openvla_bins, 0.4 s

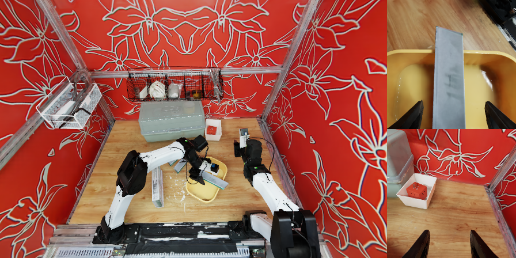R 247 64 828, 2 -46 89, 99 -13 -9, 49. L 67 247 819, 50 76 41, -49 64 -59, 75. Camera 859, -3 -67 -74

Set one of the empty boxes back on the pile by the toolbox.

128 128 128 128 128 128 137 106 83 94 128 128 128 211
